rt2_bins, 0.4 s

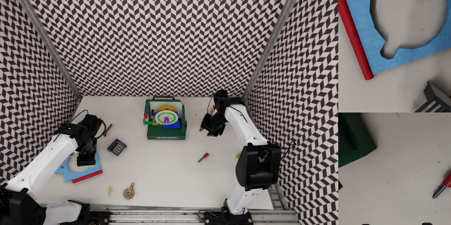R 351 -226 168, 12 31 -94, -45 -83 -33, 40. L 230 303 154, 14 25 -96, 97 15 18, 67. Camera -109 -52 870, 64 0 -77, 0 -100 0

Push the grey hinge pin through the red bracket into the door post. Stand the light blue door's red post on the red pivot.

0 120 115 114 120 154 95 145 117 158 129 107 143 165 72
